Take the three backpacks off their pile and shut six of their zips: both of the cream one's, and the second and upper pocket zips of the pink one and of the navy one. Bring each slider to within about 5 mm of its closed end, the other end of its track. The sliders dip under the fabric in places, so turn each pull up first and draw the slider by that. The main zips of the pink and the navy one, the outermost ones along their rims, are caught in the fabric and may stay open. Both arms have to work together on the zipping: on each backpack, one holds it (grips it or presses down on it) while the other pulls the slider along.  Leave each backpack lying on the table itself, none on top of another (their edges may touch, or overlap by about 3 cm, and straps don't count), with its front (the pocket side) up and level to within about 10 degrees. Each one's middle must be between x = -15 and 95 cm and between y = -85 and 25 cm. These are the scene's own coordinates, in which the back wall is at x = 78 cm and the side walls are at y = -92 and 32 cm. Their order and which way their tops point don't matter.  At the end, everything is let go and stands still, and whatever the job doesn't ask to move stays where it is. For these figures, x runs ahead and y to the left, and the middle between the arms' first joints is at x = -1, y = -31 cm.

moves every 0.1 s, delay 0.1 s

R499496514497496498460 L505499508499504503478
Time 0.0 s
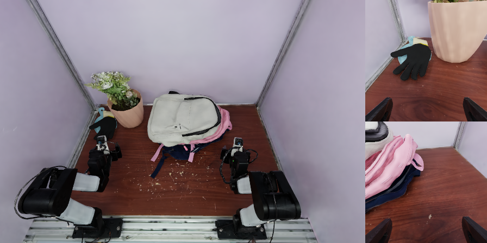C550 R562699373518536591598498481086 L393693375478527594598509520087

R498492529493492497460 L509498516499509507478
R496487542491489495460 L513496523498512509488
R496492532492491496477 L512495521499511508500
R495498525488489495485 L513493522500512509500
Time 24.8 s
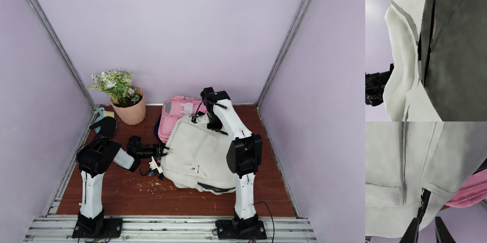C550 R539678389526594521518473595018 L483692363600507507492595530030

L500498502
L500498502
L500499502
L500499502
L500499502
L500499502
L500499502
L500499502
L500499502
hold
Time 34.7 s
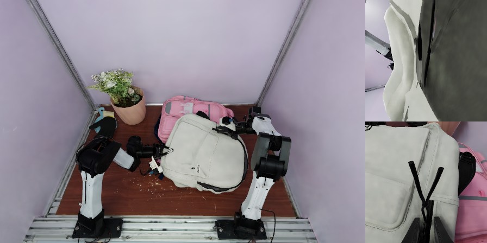C550 R540685391418549530518473595027 L483692363599506508492595531030

R493484495497505485500
R494482495496508479500
R498478496496510475500
R505479497496513474500
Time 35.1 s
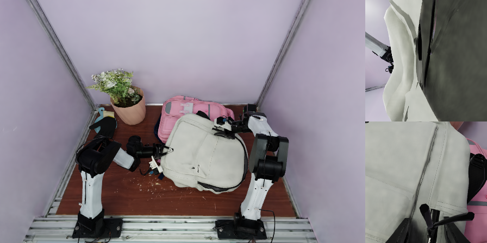C550 R535684390424559528514473595040 L483692363600506508492595531030

R509484499495514473500
R510485499495515472500
R510482498496515472500
R511479497496516472500
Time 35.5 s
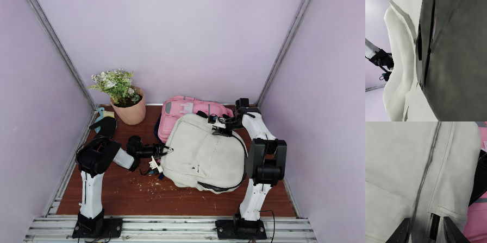C550 R534684390442576529512473596040 L483692363600506508492595531030

R512478496497516472500
R513477496498516472500
R514478495498516472500
R517481494498515478500
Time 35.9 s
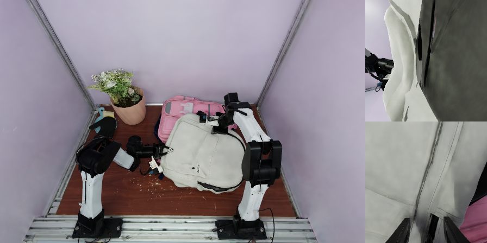C550 R532681390466589529511473596040 L483692363600506508492595531030

R519486494497515485500
R520492494497513491500
R517493496498511494500
R513491500501508497500
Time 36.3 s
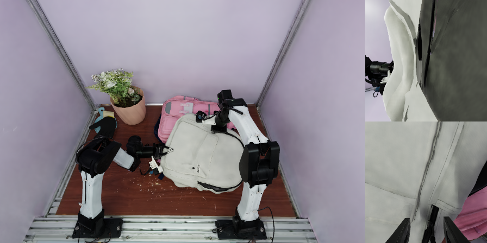C550 R534679388481594528513474596040 L483692364600506508492595531030

R510490503503505499500
R509489504503505500500
R508489503503505500500
R507490501502505500500
R507490501502505500500
R507490501502505500500
R507490501502505500500
R507490501502505500500
R506490501502504500500
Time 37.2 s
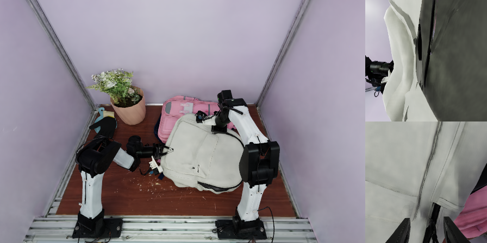C550 R534680388482594528514474596040 L483692363600506508492595531030

R506490501502504500500
R506490501502503499500
R505490501503502499500
R505491501503502499500
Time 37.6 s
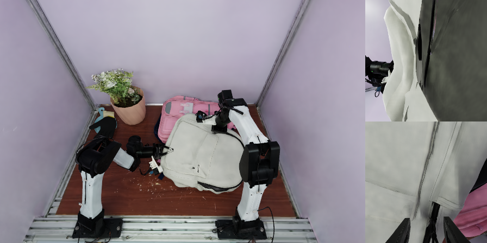C550 R535679388482594528516474595040 L483692363600506508492595531030

R504491501502502499500
R505491500
R505491500
R504492501
R504492501
R504492501502502500500
R504492501
R504493501
R504493500
R504493500
R504493500
R504493500
R504493500
R504493500502502499461
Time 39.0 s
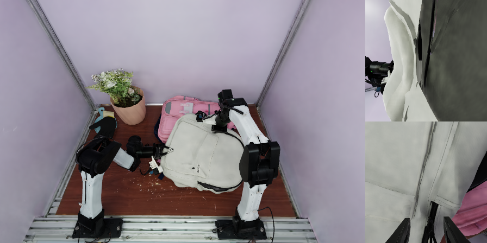C550 R535679388482594529516474595040 L483692363600506508492595531030

R504493500502502499461
R504493499502501499481
R503494497500501500489
R503494497500501500489
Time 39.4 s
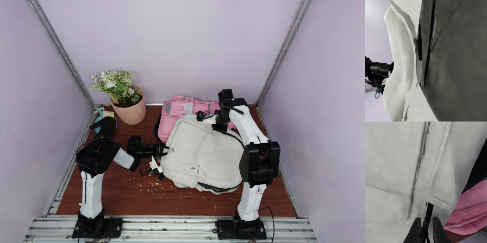C550 R535679389482594531516472595012 L483692363600506507492595531030

R503494497500501500489
R503494497
R503494497
R503494497
R503494497
R502495497
R502495498
R501496498
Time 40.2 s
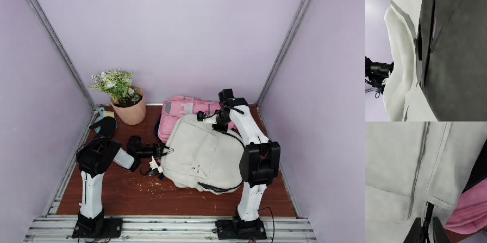C550 R535678389482594530517473595012 L483692363600506507492595532030

R501496498
R501496498
R501496498
R501496498
R501496498
R501496498
R501496498
R501496498
R501496498
R501497499
R501499499 L499502501
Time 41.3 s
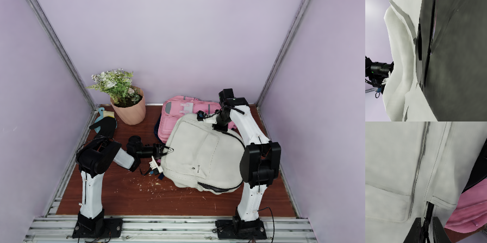C550 R535677389482593531517472595012 L483691363600506507492594532029

L499502500
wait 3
L499502501
hold
hold
R501500500500500499514
R500500500500500499513
R500500500500500500511
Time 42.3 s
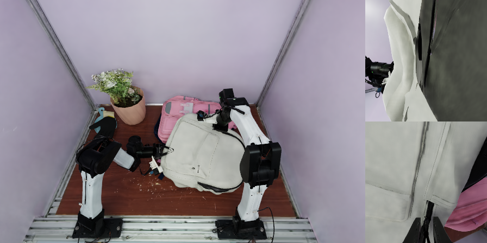C550 R536677388483594530518472595018 L483692363600506507492594532029

R497502503
R495506505
R494508506
R494507506
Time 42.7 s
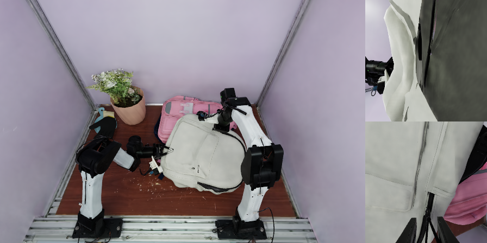C550 R537675387484594531519472594024 L483692363600506507492595531029

R494507506
R494507506
R494508506
R494507506
R494507506
R494507506
R494507506
R494507506
R494508505
R495508504
R496508504
R497508504
R497508504
R497508504
R497508503
R497507503
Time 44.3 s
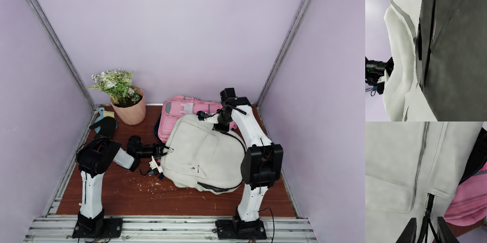C550 R537676387483594531519472594024 L483692363600506507492595531029

R499504502
R499503502
R500502502
R499503502
R499503502
R499503502
R500503502
R500503502
R500503501
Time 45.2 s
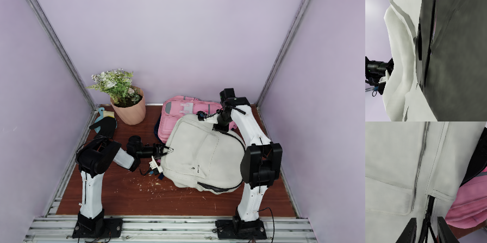C550 R537676388483594530519473594024 L483692363600506507492595530029

R499503501
R500503501
R500503501500499499477
R500503501500499499476
R500503500500500499487
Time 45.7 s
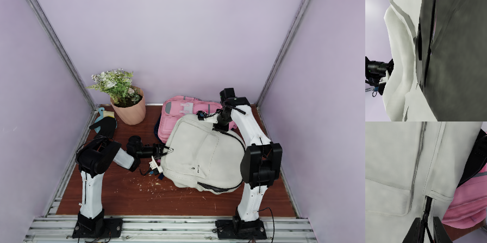C550 R536676389483593532518471594014 L483692363600506507492595531029

R501504498499500499487
R501504498499500499487
R501504498
R501504498
R501504498
R501504498
R501504498
R501504498
R501504498
R501504498
R501504498
R501504498
R501504498
R501504498
R501503498
R501503498
R501503498
R511503496498507501490 L501499499500499500490
R521504495498513502490 L502499498
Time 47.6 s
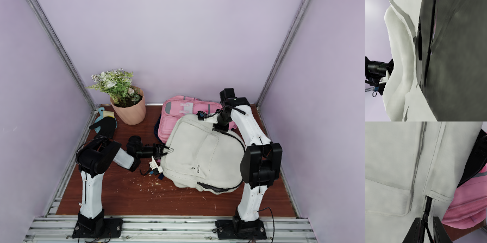C550 R536676389483593532518471594014 L483692363600507507491595531029

R528505492498519503490 L502498498500498500490
R534505491497524504490 L502498498500497500490
R535505490497526504490 L503497498500496500490
R534505489497527504490 L503497499500496500490
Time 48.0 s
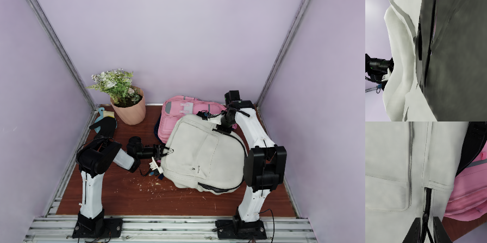C550 R541677387483593534531472591014 L483693363599507508491594532029

R534505487497528504490 L502496499500496500490
R533505486496529503490 L502496500500495500490
R532505485496529503490 L503496500500495500490
R531505484496529503490 L503495500501495500490
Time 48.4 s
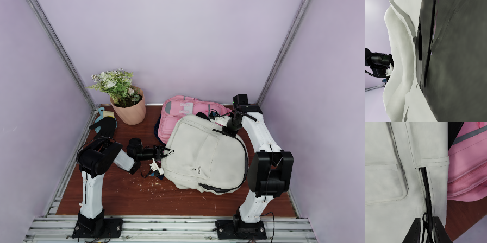C550 R549679383486593535552476582014 L484693362599506510491595531029

R530505482496530504490 L503495501501494500490
R528505481496530504490 L503494501501494500490
R526505480496530504490 L503494502501494501490
R525505479497530505490 L503494503501493501490
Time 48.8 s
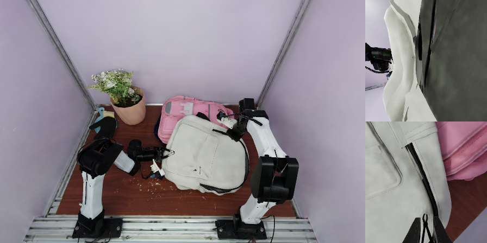C550 R556680378491593535570481569014 L485693360599506511491595531029

R523505478497530505490 L503494503502493500490
R521504478497530505490 L503494504502493500490
R518504478497530505490 L503494504502492500490
R517504478497530505490 L503494505502492500490
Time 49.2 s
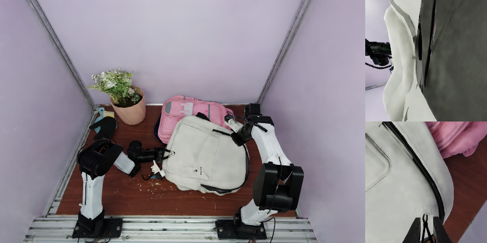C550 R562682372496594534585485551014 L485693359599506513490595531029

R515504477498531505490 L503494505502492500490
R513504477498531506490 L503493506502491500490
R511504477498531506490 L503493506502491500490
R509504477498530506490 L504493506502491500490
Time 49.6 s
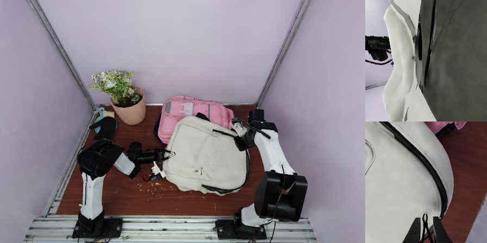C550 R566683364501595532595489530014 L486693358599506515490594531029

R506504477498531506490 L503493507503490500490
R504504477499531507490 L504493507503490500490
R502504477499531507490 L504493507503490500490
R500504478499531507490 L504493507503490500490
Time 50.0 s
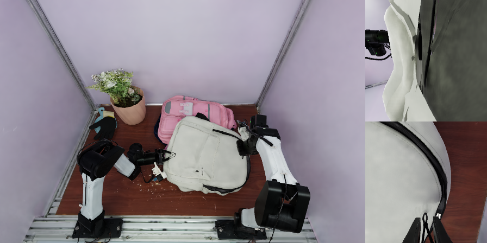C550 R568685356505596529600493507014 L486693358598506517489594531029

R498503478499531507490 L504493508503490500490
R496503479499531507490 L503493508503489501490
R493503479499531507490 L503492508503490501490
R490503479499530507490 L503493507503490500490
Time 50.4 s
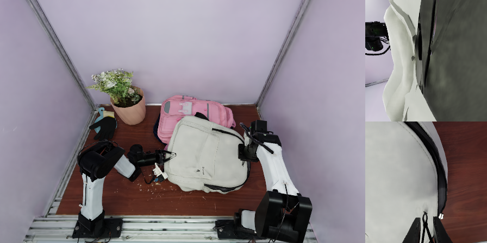C550 R568686349508596525598497482014 L487693358598506520488594531029

R488502479499529507490 L504493506503491500490
R486502479498529507490 L504493505503491500490
R484502478498529508490 L504493505503491500490
R482502478498529508490 L504493504504492500490
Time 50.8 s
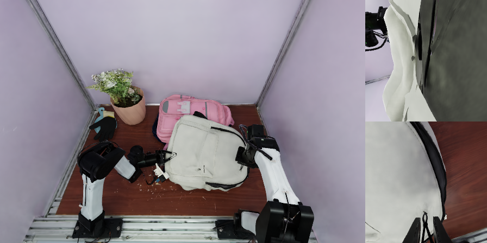C550 R566687343510597522591500458014 L487692358597506525486594530029

R481502479498528508490 L504493503504492500490
R479502479498528509490 L504492503504493500490
R477501481498528510490 L504492503504493501490
R476502482498528510490 L504492502504493501490
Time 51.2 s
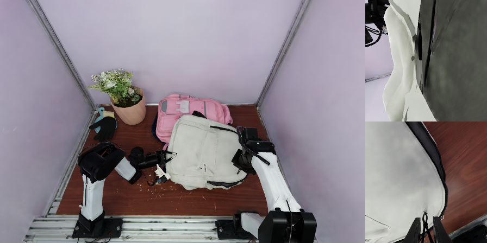C550 R562687338512598518579501438014 L488692358596506528485594530029

R474501484498529510490 L505492502504493500490
R473501485498529511490 L505493502504493500490
R472500487498529511490 L505493502505493500490
R470500489498529511490 L505492502505493500490
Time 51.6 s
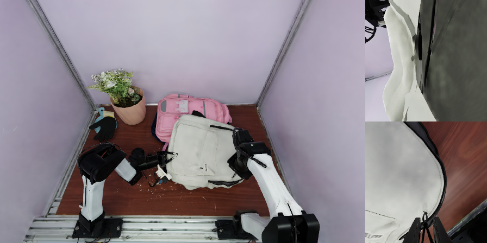C550 R556687333513598513562502422014 L488692358595507531484594530029

R469499491499529511490 L505492502504493500490
R468498494499529512490 L505492502504493500490
R467497497499529512490 L505492502504493500490
R466497499499529512490 L504492502504492500490
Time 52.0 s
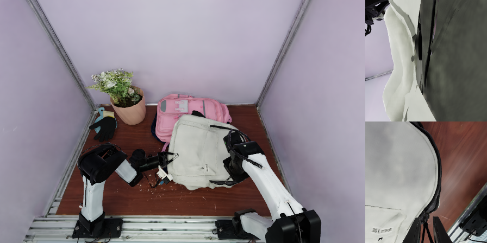C550 R550687329512599508542502409014 L489692357594507533482594530029

R465496501500529512490 L504492502504492500490
R465496504500529513490 L504492502504492500490
R471497505501523512490 L503492503504493499490
R472497506502517510490 L502492504504494499490
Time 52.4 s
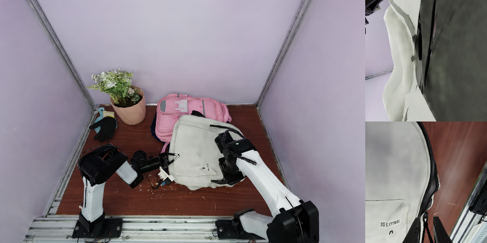C550 R544687327509600503521501402014 L490692356593507536481594530029

R474498507503511508490 L501492504504495499490
R475498507502507507490 L501492504504495499490
R476498507502504507490 L501492504504495499490
R476499507502502507490 L502492504504495499490
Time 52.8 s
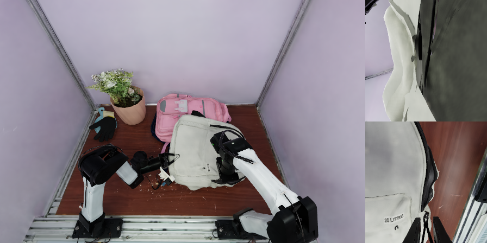C550 R540686327509600503511502401013 L491692356593507536481593530029

R474499507502502508490 L501492504504495499490
R471499507502502509490 L501492504504495499490
R471499507502502510490 L501492505504495499490
R472499507502502512490 L501492504504495499490
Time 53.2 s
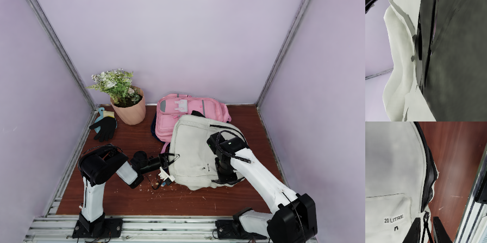C550 R540686327513599504511502401013 L491692356593507536481593530029

R472499507501502513490 L502492504504495499490
R473500507501502513490 L502492504504495499490
R473500507501502513490 L501492504504495499490
R473500507501502513490 L501492505504495499490
R473500507501502513490 L501492505504495499490
R473500507501502513490 L501492504504495499490
R473500507501502513490 L502492504504495499490
R473500507501501513490 L502492504504495499490
R473500507501501513490 L501492504504495499490
R473500507501501513490 L501492505504495499490
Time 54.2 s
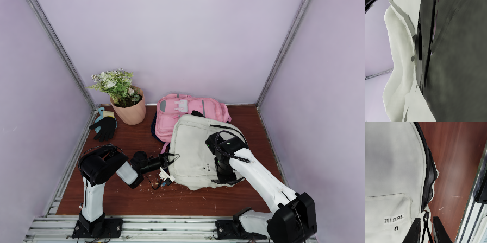C550 R539686327514599504510502401013 L491692356593507536481593530029

R473500507501501513490 L501492505504495499490
R473500507501501513490 L501492504504495499490
R473500507501501513490 L502492504504495499490
R473500507501501513490 L502492504504495499490
R473500507501501513490 L501492505504495499490
R473500507501501513490 L501492505504495499490
R473500507501501513490 L501492505504495499490
R473500507501501513490 L502492504504495499490
R473500507501501513490 L502492504504495499490
R473500507501501513490 L501492505504495499490
R480500505501501510514 L501492505504495499490
R488500503500501506512 L501492505504495499490
R493500502500500503510 L501492505504495499490
R506498498500500497500 L499493504504497500490
R508497498500500496500 L498493504504498500490
